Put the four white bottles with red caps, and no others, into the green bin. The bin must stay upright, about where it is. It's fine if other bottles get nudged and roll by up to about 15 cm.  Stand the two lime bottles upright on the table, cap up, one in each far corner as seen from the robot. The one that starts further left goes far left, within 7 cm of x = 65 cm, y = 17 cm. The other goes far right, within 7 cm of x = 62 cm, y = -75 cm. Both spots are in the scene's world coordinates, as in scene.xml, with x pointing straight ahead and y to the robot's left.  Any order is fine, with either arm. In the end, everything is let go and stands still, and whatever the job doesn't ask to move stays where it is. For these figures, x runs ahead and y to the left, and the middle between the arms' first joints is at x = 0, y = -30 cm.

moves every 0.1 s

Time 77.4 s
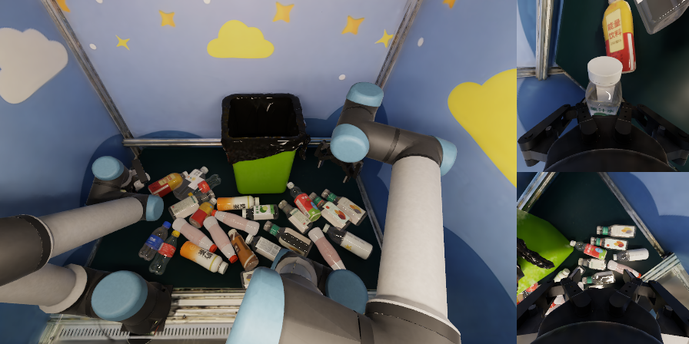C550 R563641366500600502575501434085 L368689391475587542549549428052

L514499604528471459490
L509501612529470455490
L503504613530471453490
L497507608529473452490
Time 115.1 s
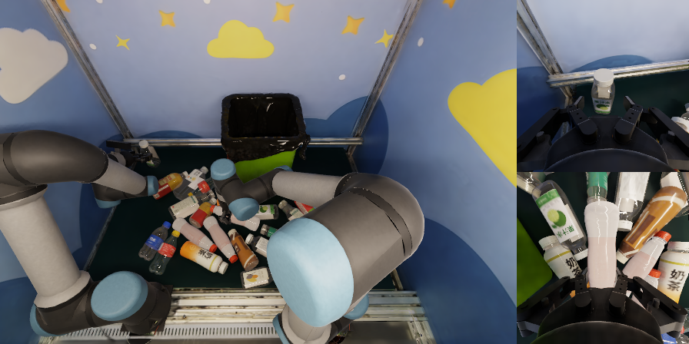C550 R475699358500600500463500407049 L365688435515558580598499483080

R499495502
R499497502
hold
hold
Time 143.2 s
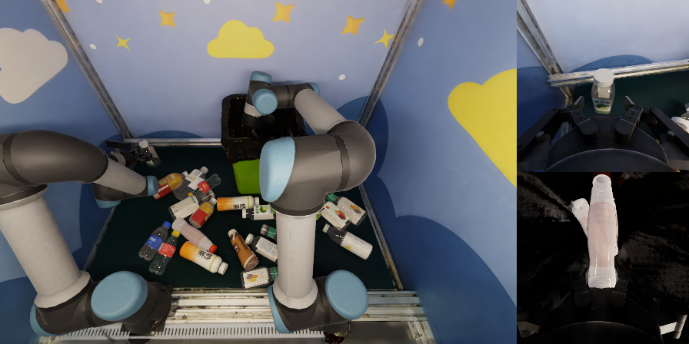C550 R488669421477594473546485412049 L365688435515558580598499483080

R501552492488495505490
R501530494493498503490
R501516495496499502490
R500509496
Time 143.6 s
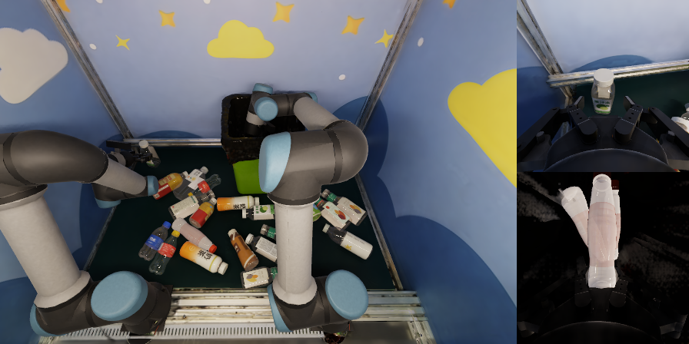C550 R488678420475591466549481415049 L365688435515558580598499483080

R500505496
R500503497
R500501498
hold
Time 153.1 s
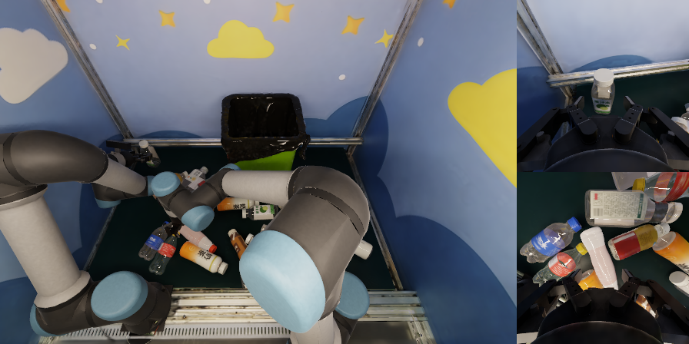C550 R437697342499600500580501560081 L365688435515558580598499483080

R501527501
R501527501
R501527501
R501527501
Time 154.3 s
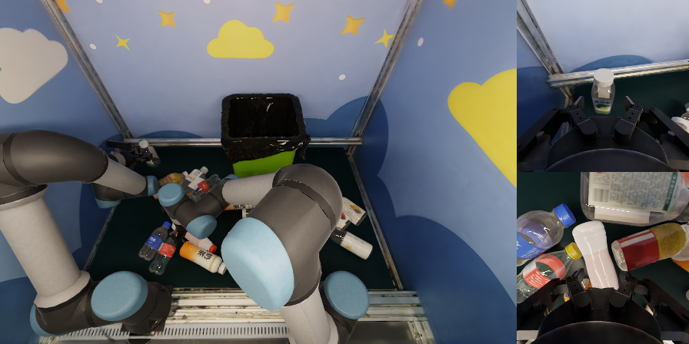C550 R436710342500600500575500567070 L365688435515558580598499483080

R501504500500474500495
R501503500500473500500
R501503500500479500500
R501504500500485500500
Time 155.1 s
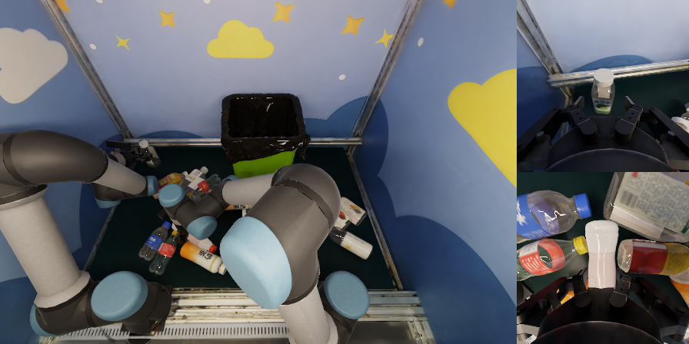C550 R436711343499600500555500583053 L365688435515558580598499483080

R502499499500499499460
R502496499500499499460
R502490499500500499460
R501485500500500500460
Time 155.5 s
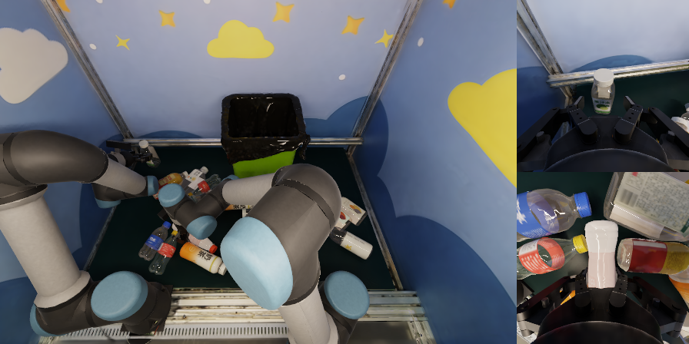C550 R437710342500600500555500584048 L365688435515558580598499483080

R500480500
R500476500
R499474501
R499473501
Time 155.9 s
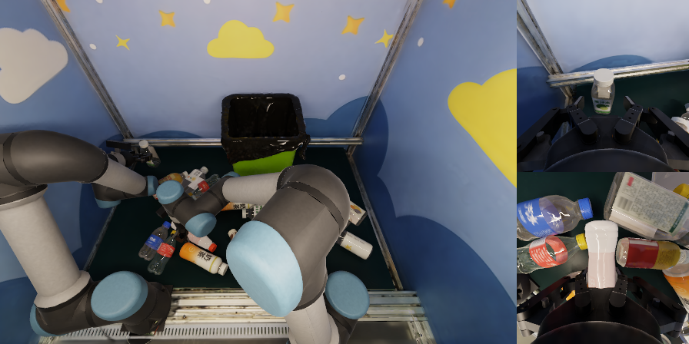C550 R437705342500600500555500584048 L365688435515558580598499483080

R499473501
R499473501
R499479501
R499485501
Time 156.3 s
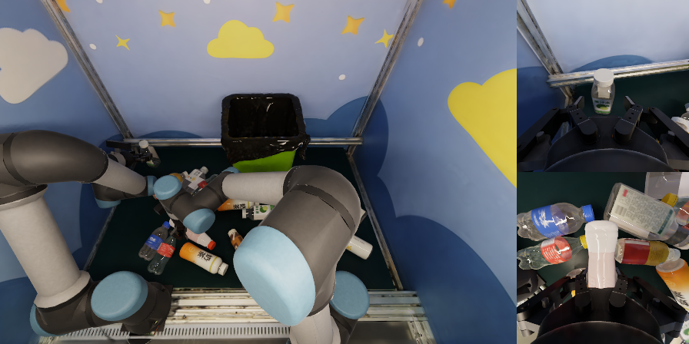C550 R437700342500600500555500584048 L365688435515558580598499483080

R499491501
R499494501
R499496501
hold
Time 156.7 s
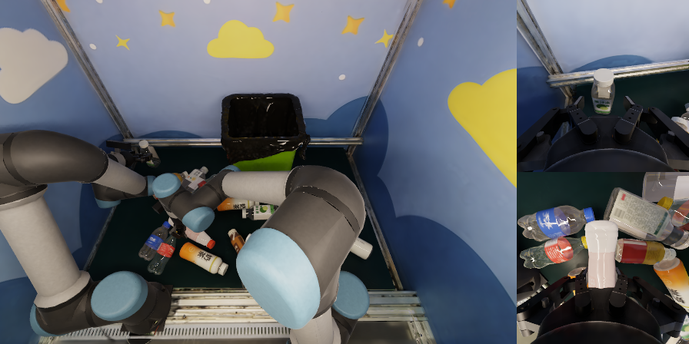C550 R437698342500600500555500584048 L365688435515558580598499483080

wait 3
R501502500
R501502500
R501502500
R501502500
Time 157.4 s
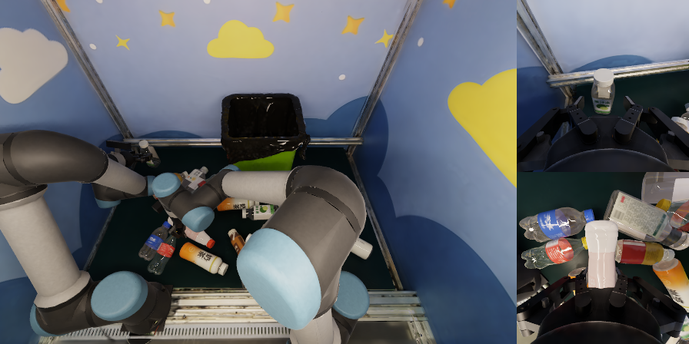C550 R436698343499600500555500584048 L365688435515558580598499483080

R501502499
R501502499
R500491509500503501490
R499462533500514504490
R502418567500528509490
R502421563500527509490
R512379588501539514490
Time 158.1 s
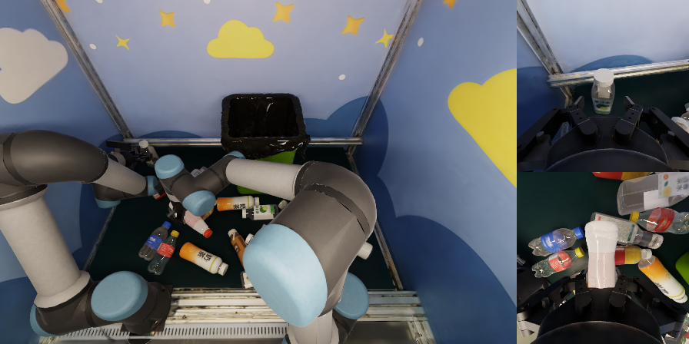C550 R437685354495600500568503574048 L365688435515558580598499483080

R512402569501531512490
R529365585501541516490
R525392564501532512490
R543360573501540516490
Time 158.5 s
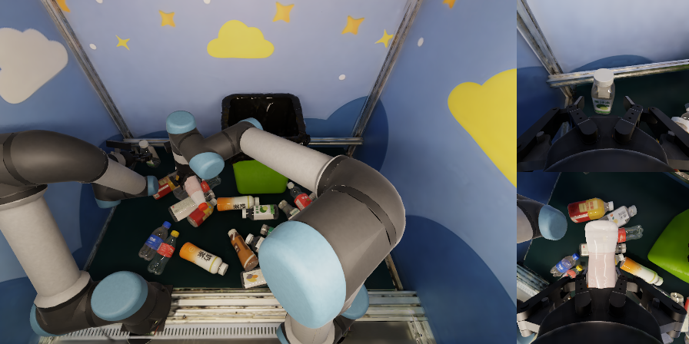C550 R441659372485599504586511551048 L365688435515558580598499483080

R536390553501531512490
R551368554501537515490
R541399538501528511490
R547391534501530512490
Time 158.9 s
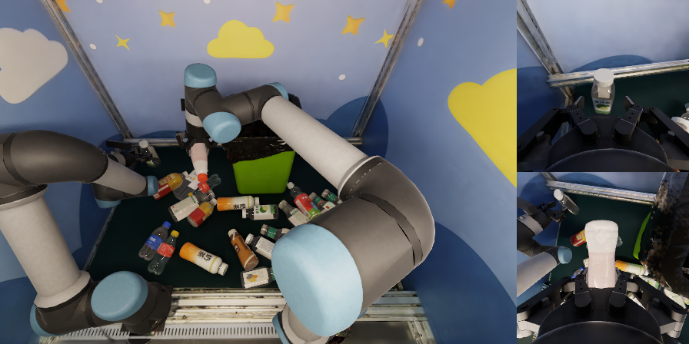C550 R452631385476597510595521525048 L365688435515558580598499483080

R542407525501525511490
R532430516501519508490
R522452509501512506490
R512471504501507503490
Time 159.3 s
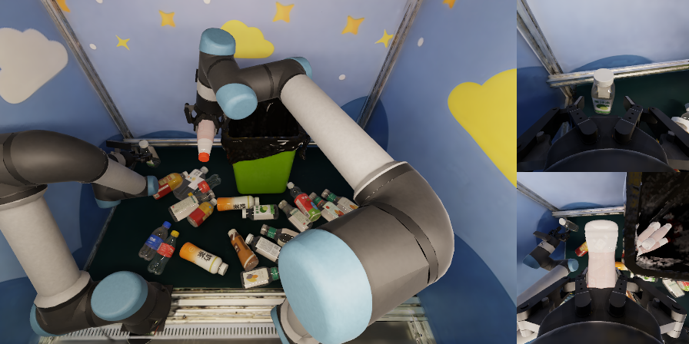C550 R460614390472595515596527509048 L365688435515558580598499483080

R506483502501503502490
R503490501
R501493500
R501495500
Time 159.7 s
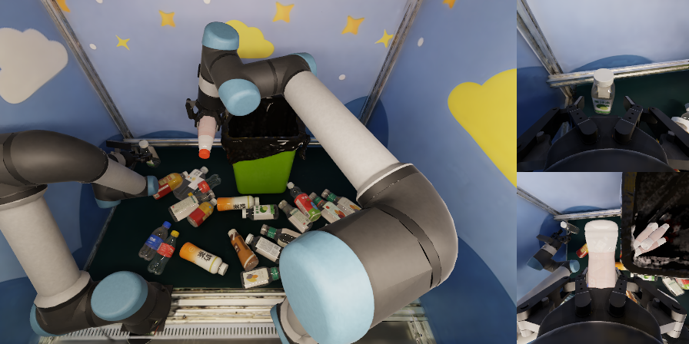C550 R461611390471594516596528508048 L365688435515558580598499483080

R500496500
hold
hold
hold
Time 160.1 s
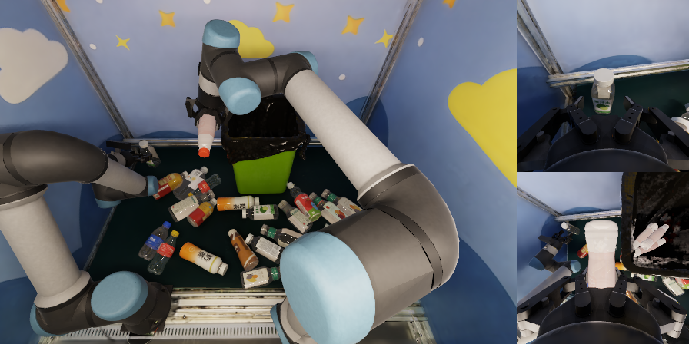C550 R461610390470594516596529507048 L365688435515558580598499483080

hold
R500502500
R500502500
R500502500
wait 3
R509505511497506500490
R535513538491519500490
R570522571484537501490
R605530596478553502490
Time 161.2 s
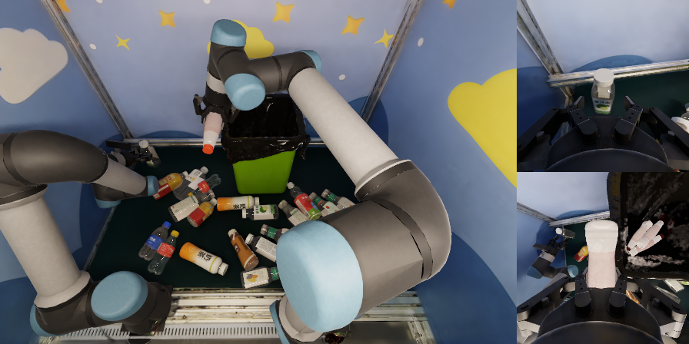C550 R468613398473595514596529493048 L365688435515558580598499483080

R593525583481546502490
R603526581481548502490
R589521563484540502490
R566515545489529501490
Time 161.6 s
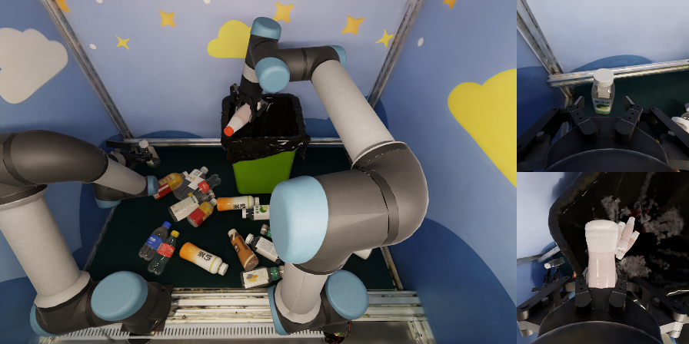C550 R491620417476597509584526453048 L365688435515558580598499483080

R543509528493519501490
R524504515496510501490
R512501508498505501490
R506500504
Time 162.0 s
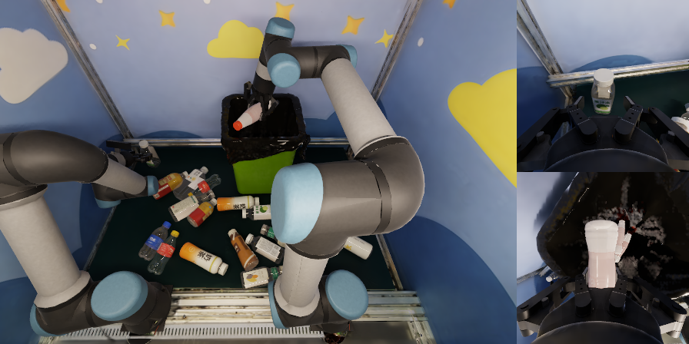C550 R499622422476597507578524442048 L365688435515558580598499483080

R503499503
R501499502
hold
hold
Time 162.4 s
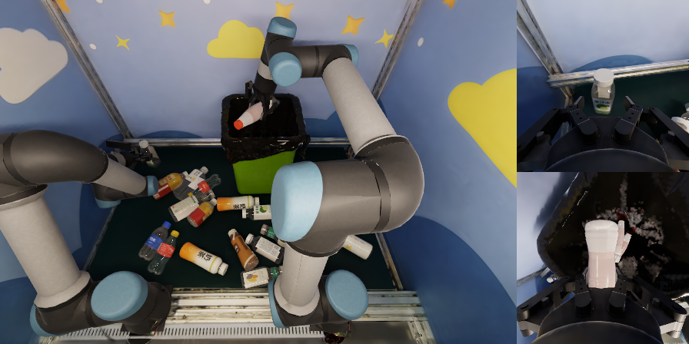C550 R500622423476597507577524441048 L365688435515558580598499483080

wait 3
R500518501496501498490
R502564505486505495490
R504622503473510491490
R504615502474509492490
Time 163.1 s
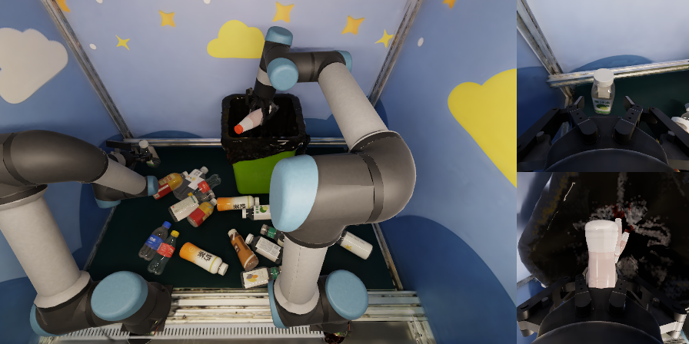C550 R500633425479598499576516436048 L365688435515558580598499483080

R507649492466512488490
R505615490474509491490
R507627481471510488490
R507611478475508489490
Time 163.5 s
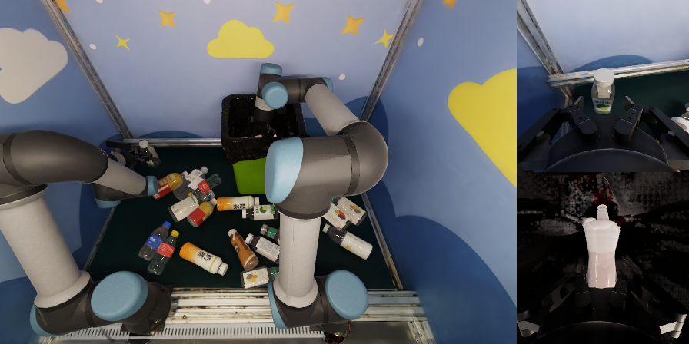C550 R502664423486596477570494429048 L365688435515558580598499483080

R505584481481506491490
R504556485487503494490
R502532490492502497490
R501517493496500498490
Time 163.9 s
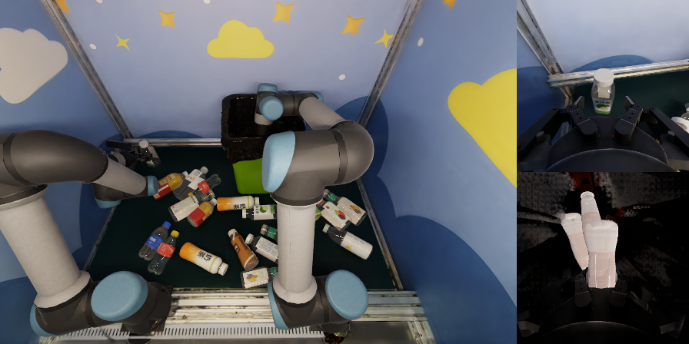C550 R503679420490593466566481428048 L365688435515558580598499483080

R500509495
R500506496
R500504497
R499502498
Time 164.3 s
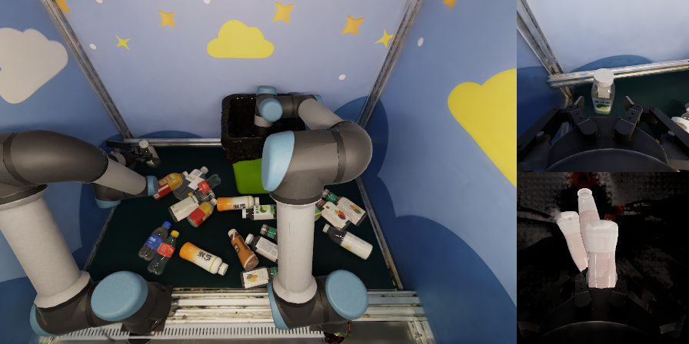C550 R503681419491593464566479428048 L365688435515558580598499483080

hold
hold
hold
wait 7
R501497501500501500522
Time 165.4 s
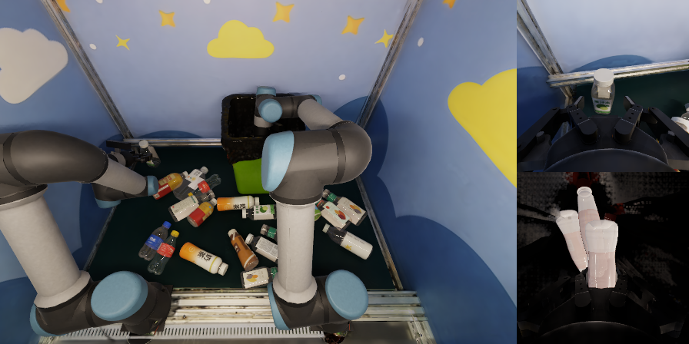C550 R503682419491593464567479428048 L365688435515558580598499483080

R501496501500501500522
R501494501500500500522
R501491501500500500522
R501492501500500500522
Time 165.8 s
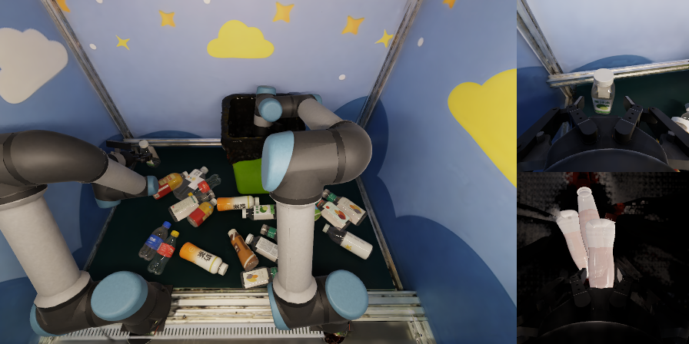C550 R503681419491593464566479428066 L365688435515558580598499483080

R501493500500500500507
R501495500
R501497500
R501497500
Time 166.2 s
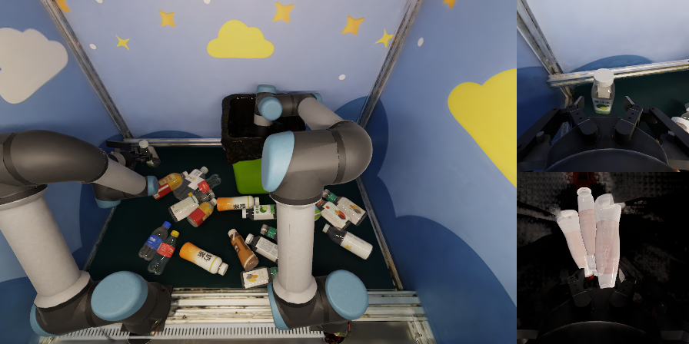C550 R503680419491593464566479428070 L365688435515558580598499483080

R501498501
R501498501
hold
hold
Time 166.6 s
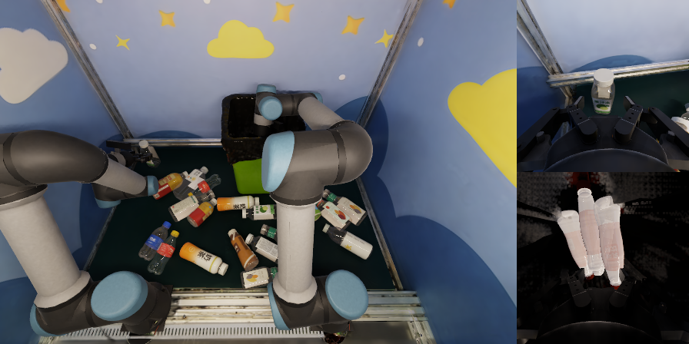C550 R503679419491593464566479428070 L365688435515558580598499483080

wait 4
R499484500504500497500
R496442498514502489500
R493385493527505481500
R493393493526505482500
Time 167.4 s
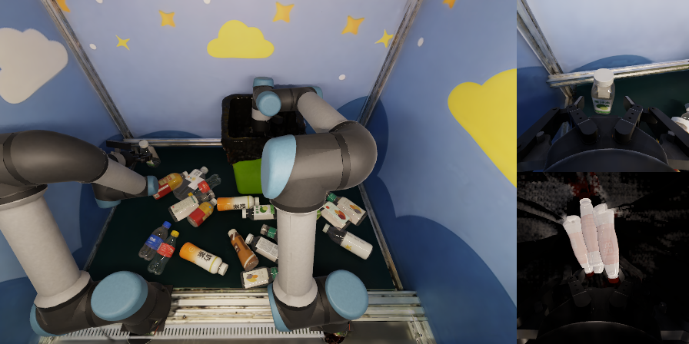C550 R503668419498596473564481426070 L365688435515558580598499483080

R492354483535508479500
R494387484528507485500
R496369475533509485500
R497402479525507490500
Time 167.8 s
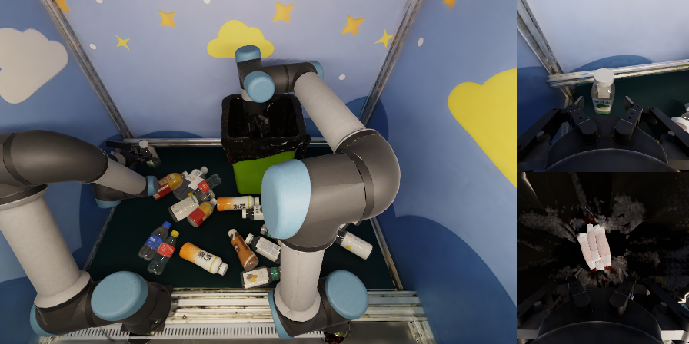C550 R502638415511599498557492418070 L365688435515558580598499483080

R498411479523507492500
R499439484516505495500
R499461489510503497500
R498478494506502498500
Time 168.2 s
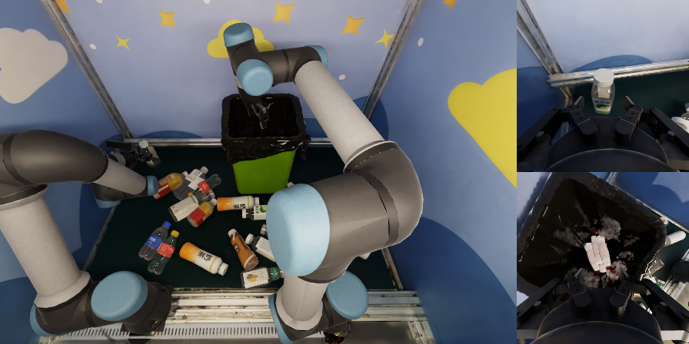C550 R502621411517598512553501415070 L365688435515558580598499483080

R498489497503501499500
R498495498
R498498499
R498499499
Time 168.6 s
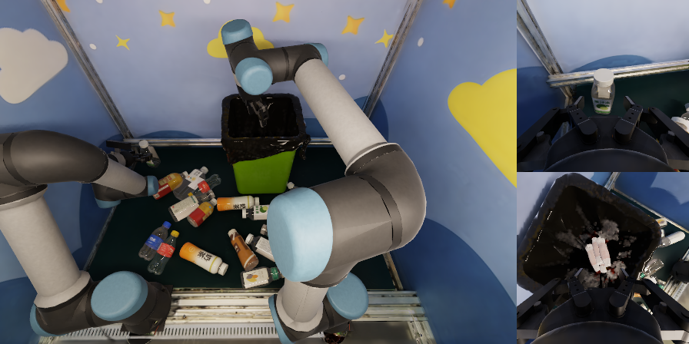C550 R502619411518597514552503415070 L365688435515558580598499483080

hold
hold
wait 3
R499501494501501500500
R495502478503504499500
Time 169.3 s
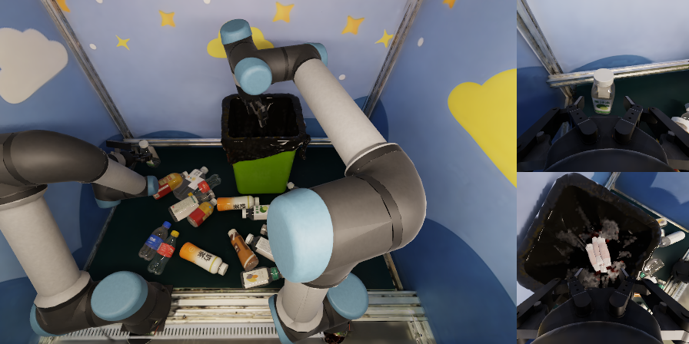C550 R501619410518597514552503415070 L365688435515558580598499483080

R490503455508508499500
R486506430512512499500
R486511409517516500500
R490516396520518501500
